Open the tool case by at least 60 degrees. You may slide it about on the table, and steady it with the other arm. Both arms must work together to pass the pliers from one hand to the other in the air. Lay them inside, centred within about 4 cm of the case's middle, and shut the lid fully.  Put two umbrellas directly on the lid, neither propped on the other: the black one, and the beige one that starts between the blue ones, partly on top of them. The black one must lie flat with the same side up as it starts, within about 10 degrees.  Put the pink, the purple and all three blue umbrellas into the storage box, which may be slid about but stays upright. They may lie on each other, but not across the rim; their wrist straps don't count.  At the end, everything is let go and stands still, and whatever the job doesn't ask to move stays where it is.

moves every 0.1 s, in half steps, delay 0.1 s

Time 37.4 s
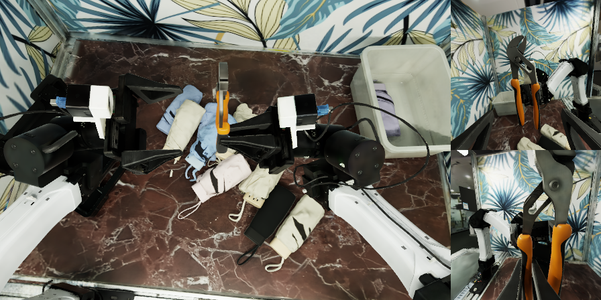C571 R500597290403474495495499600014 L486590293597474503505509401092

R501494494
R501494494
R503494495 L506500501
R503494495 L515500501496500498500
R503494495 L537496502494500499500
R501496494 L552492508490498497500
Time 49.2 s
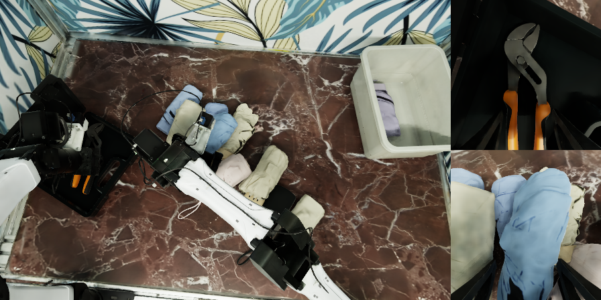C571 R490680314529578556590497457083 L413681307499595532600503494067

R506506510500500500491 L504458487496502498500
R509510509500500500494 L506430487497504501500
R510512507 L507434486
R511510505 L513430482502512510527
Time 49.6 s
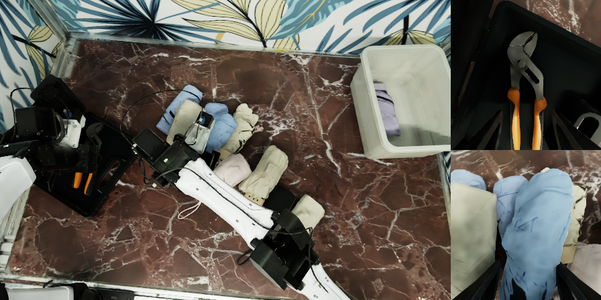C571 R489680315528578556590498457072 L413675308499594533600503493067

R511506505 L519438471501520516527
R513504506496500498460 L525432468503528526515
R513504506496500498460 L523424471508532533500
R511504505498500499460 L516418477511534537500
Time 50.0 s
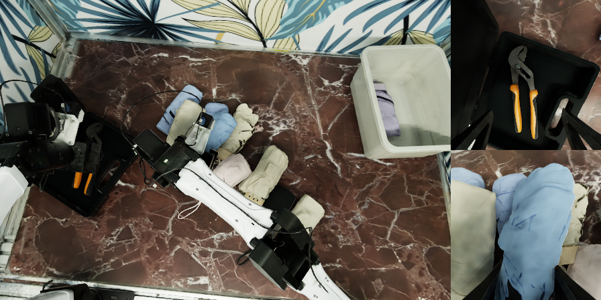C571 R489681315528578556590498457059 L415665307497592538599509486093

R507504504498498499460 L510416480511534537500
R507504504498500499460 L500412487509532536500
R508500502498500499460 L495410493509532536500
R506498501 L491430491506524529500
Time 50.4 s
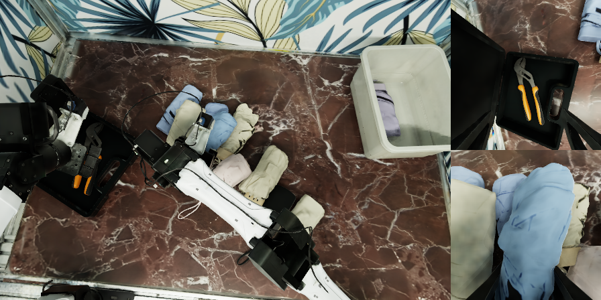C571 R489681315529577557591497458054 L419649307490586550590529469093

R504488500501500503490 L489432490504524529500
R504476500504500506490 L488430492504524529500
R503472499505500507490 L489434495503522526500
R500442496507502508490 L492444494504518520500
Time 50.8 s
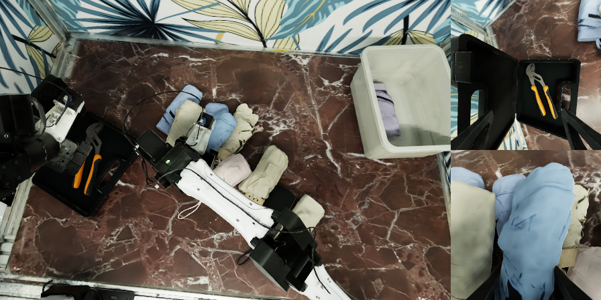C571 R490681315528577557591498458054 L418639308486582555583541461093

R496414494509502509490 L494460490501514516500
R495400493511502510490 L495474488498510513500
R501374494513500511490 L496484489497506510500
R504348500518500513490 L496490489497502505500
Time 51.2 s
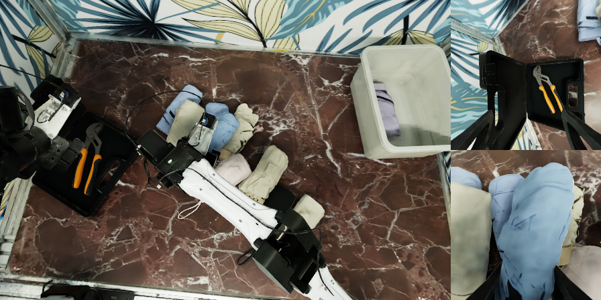C571 R491680314528578556591497458054 L417632308484579560575549455093

R500358504520500514490 L497494487
R496378507521500512490 L498494490
R515396510513496506490 L498494490
R537406511507494499490 L498494490
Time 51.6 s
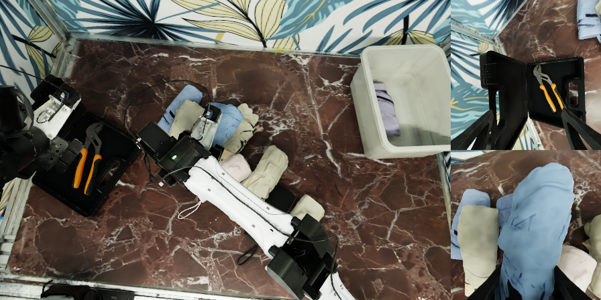C571 R493670314526578557591501458054 L417631308484579559574549454093

R558406513502490496490 L497494492
R573402518500488496490 L498496495
R574402521502486496490 L499496497
R570406521504486497490
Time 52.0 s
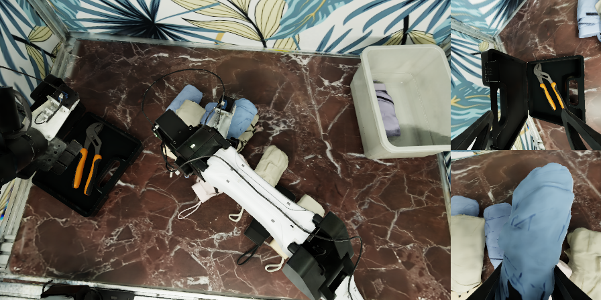C571 R504665316528580553592494461054 L417630307483579559574550454093

R564414520506484501490
R559418520510482503490
R556418523513482506490
R553412528516482508490
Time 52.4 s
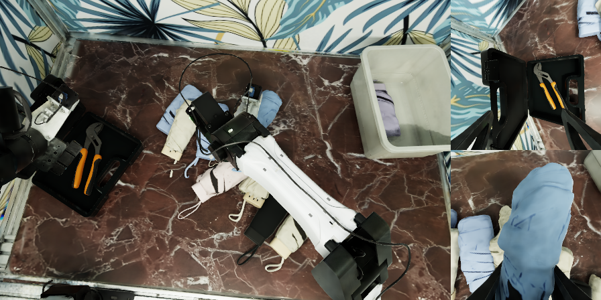C571 R517661318529582549593488465054 L417631307483579558574550454093

R551410532518482509490
R555412534518482509490
R555414534517482506490
R555414534517482506490
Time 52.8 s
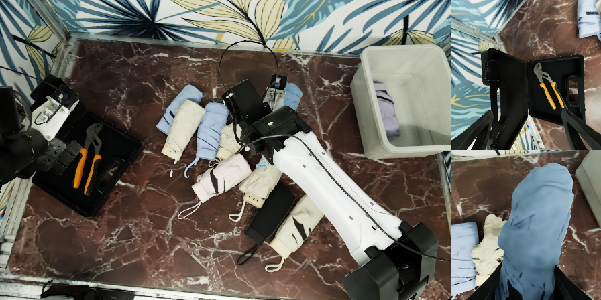C571 R530657320526583549595488471054 L417631307483579558574550454093

R553414533517480506490
R553416533517480506490
R553414533519480507490
R555414534520480505490
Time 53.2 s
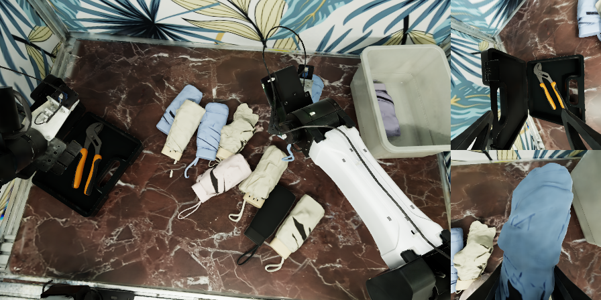C571 R544653323523585548596488477054 L417631307483579558574550454093

R555414534520480505490
R554414535520480505490
R554414535520480505490
R551412536521480503490
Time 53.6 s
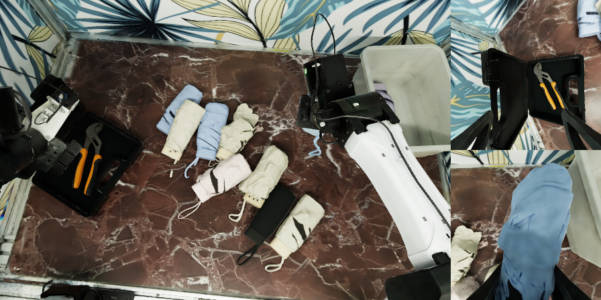C571 R559650326519586548598488483054 L417631307483579558574550454093

R551408536522480504490
R552402539523480503490
R556402536523480503490
R557406534523478503490
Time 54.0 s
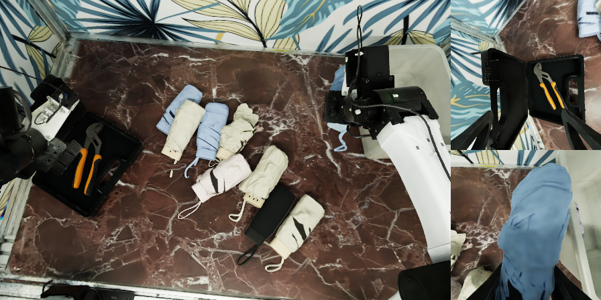C571 R572648329516587547599488489054 L417631307483579558574550454093

R558420531521478502490
R557428528520478501490
R557432530520478501490
R556434532520478501490
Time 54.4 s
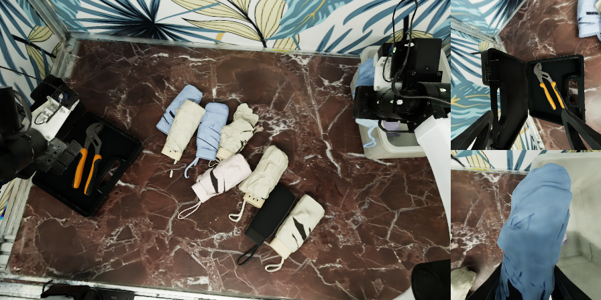C571 R587645330513587547599489494054 L417631307483579558574550454093

R559442534520478501490
R558454535516478499490
R558466535514476498490
R558468537514476498490
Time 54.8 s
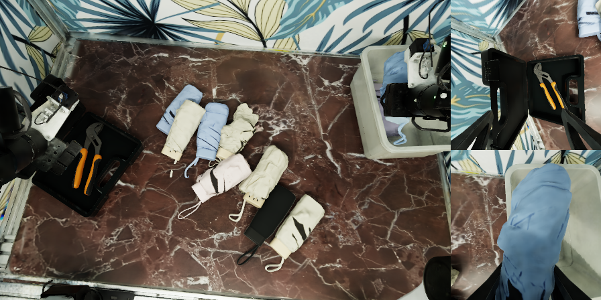C571 R601642330510586549599489499054 L417631307483579558574550454093

R555466534514476498490
R549460535514478498490
R532458534516480499490
R519460534516482499490
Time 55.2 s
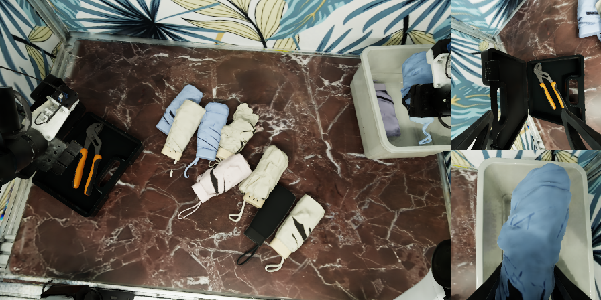C571 R614643331508587549599489505053 L417631307483579558574550454093

R512462530515482501490
R509462531515484501490
R504462533515486501490
R504462529513488500490
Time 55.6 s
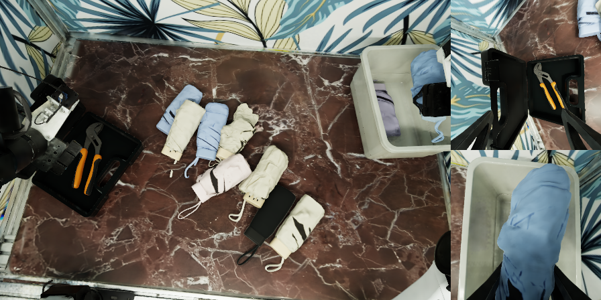C571 R619644332505587549599489509053 L417631307483579558574550454093

R501462530516490499490
R499462529516490499490
R499462529515490501490
R501464530515490501490
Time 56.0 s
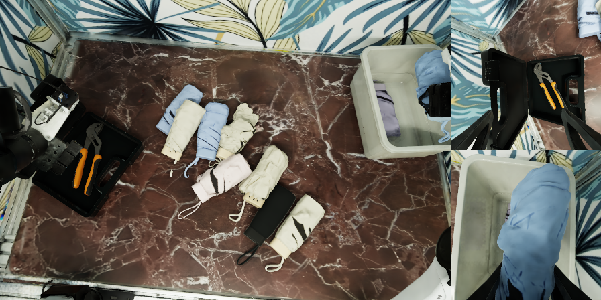C571 R622644332504587549599489511053 L417631307483579558574550454093

R498464530515492501490
R491464527515492501490
R484462528516494499490
R483460530516494499490
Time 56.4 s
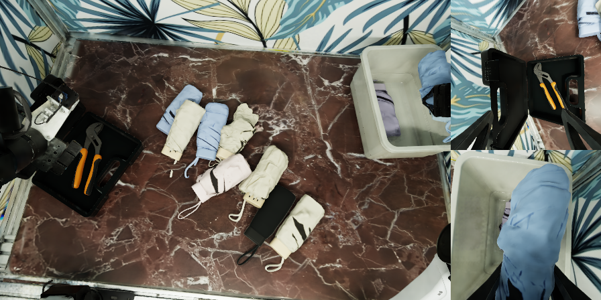C571 R624644332504588548599489512053 L417630307483579559574550454093

R483460530516494499490
R483460530518494500490
R487464527516494499490
R488474521512496499490
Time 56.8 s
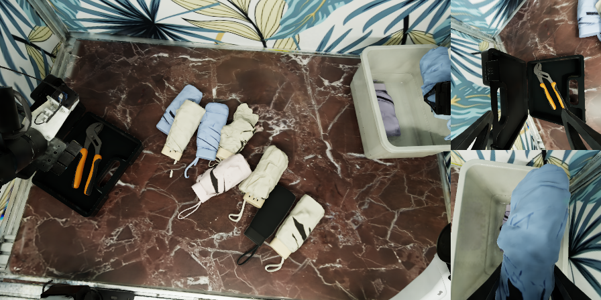C571 R624642333503586550599489513053 L417630307483579559574550454093

R489478517509496500490
R492484512507498499490
R497494505
hold
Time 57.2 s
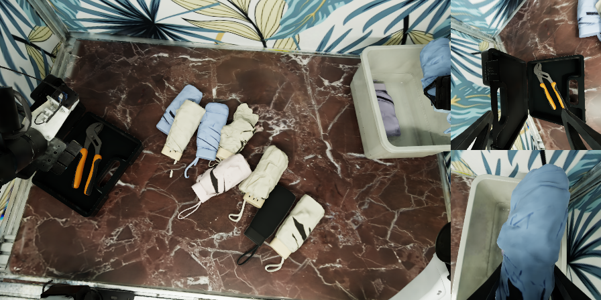C571 R623639336502584555598488514053 L417630307483579559574550454093

R502504496
R500506496
R500506496
R500504496
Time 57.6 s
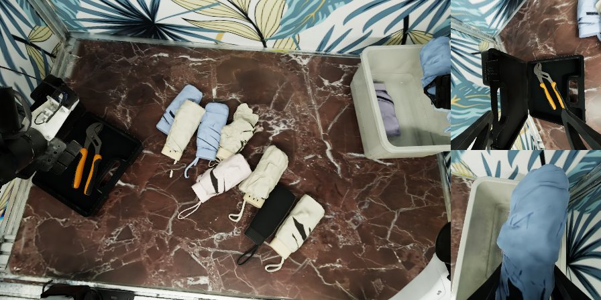C571 R623639336502583555598488514053 L417630307483579559574550454093

R502500496
hold
R502498496
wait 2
R501506498 L493502505
R501514498 L484500510
R503536499498502495490 L462500524
